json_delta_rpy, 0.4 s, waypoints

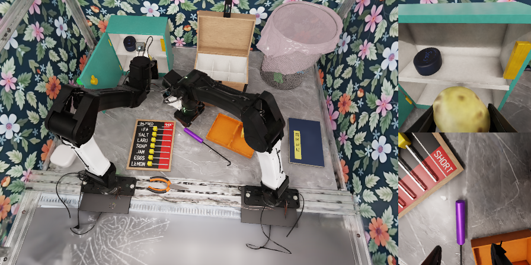R 251 20 104, 7 6 -100, 83 -56 3, 52. L 477 215 178, 95 14 -27, 14 -99 -5, 55. Camera -197 -49 878, 46 3 -89, 7 -100 0

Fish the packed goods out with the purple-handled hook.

{"right": {"position": {"x": -12.9, "y": -9.6, "z": -0.3}, "rotation": {"roll": -2.7, "pitch": 3.3, "yaw": -0.1}, "grip": 0.54}, "left": {"position": {"x": 11.7, "y": -7.7, "z": 13.7}, "rotation": {"roll": -1.5, "pitch": -3.7, "yaw": -1.3}, "grip": 0.54}}
